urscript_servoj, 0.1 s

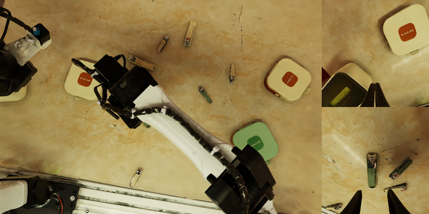R joints 55 133 116 -73 0 5, 255 70 61, -2 0 -100, 76 -65 -1, 38. L joints 10 86 70 -61 2 45, 301 355 143, 21 0 -98, -56 -82 -12, 0. Camera 150 0 767, 18 3 -98, 16 -99 0
servoj([0.9684, 2.3290, 2.0222, -1.2689, 0.0040, 0.0953]) # right
rq_move(145) # right
servoj([0.1784, 1.5072, 1.2205, -1.0686, 0.0434, 0.7841]) # left
rq_move(255) # left

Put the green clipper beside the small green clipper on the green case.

servoj([0.9774, 2.3440, 2.0646, -1.2919, 0.0222, 0.1074]) # right
rq_move(143) # right
servoj([0.1907, 1.5147, 1.2111, -1.0704, 0.0277, 0.7932]) # left
